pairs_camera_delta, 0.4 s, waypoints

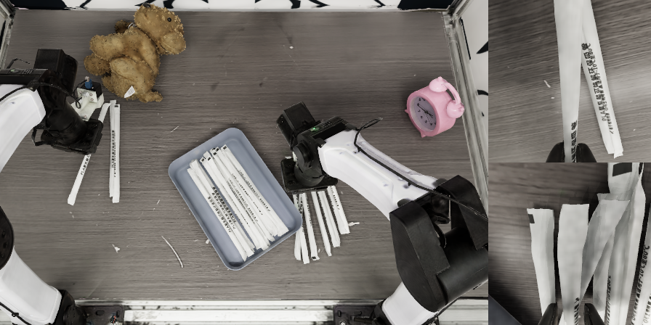R 126 48 849, 0 34 94, 99 -13 5, 18. L -329 -30 831, 0 35 94, 98 20 -8, 7. Camera 843, 0 -32 -95

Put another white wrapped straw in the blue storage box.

R: position x=+0 y=-1 z=-2 rotation rx=-0.1 ry=+0.0 rz=-0.3 grip=-1 | L: position x=+50 y=+6 z=-44 rotation rx=+0.7 ry=-3.1 rz=-9.0 grip=-2
